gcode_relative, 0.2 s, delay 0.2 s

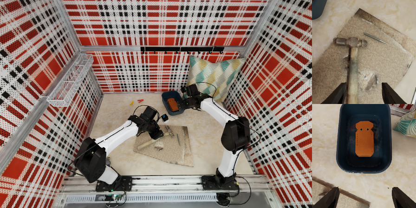R 469 -138 169, 53 18 -83, 31 -95 0, 75. L 262 40 154, 19 -54 -82, -89 -45 10, 49. Camera -123 75 884, 64 -1 -76, -1 -100 1

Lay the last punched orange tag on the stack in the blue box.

T1 G91 G1 X0.0 Y0.4 Z0.6 A0.0 B0.0 C0.0 S74.1
T2 G91 G1 X-0.1 Y0.0 Z0.4 A0.0 B0.0 C0.0 S49.7
